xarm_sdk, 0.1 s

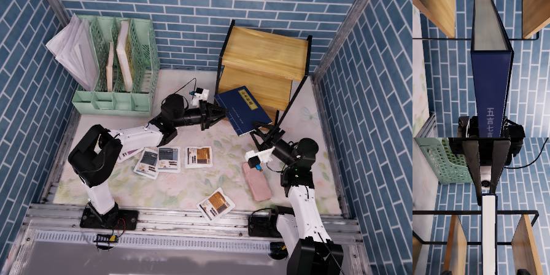R 272 -195 244, 66 75 -2, 3 0 100, 45. L 332 -95 246, 22 -97 -2, 2 -1 100, 9. Camera -164 -33 959, 48 0 -87, 4 -100 3
right.set_servo_cartesian([271.7, -194.6, 244.1, 91.3, -1.4, 138.6])
right.set_gripper_position(434)
left.set_servo_cartesian([332.3, -94.9, 245.9, 90.9, 0.9, 12.9])
left.set_gripper_position(85)

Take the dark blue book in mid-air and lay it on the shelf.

right.set_servo_cartesian([280.0, -193.7, 248.6, 90.2, 0.0, 136.7])
right.set_gripper_position(430)
left.set_servo_cartesian([332.6, -94.6, 245.8, 91.0, 0.9, 13.0])
left.set_gripper_position(0)
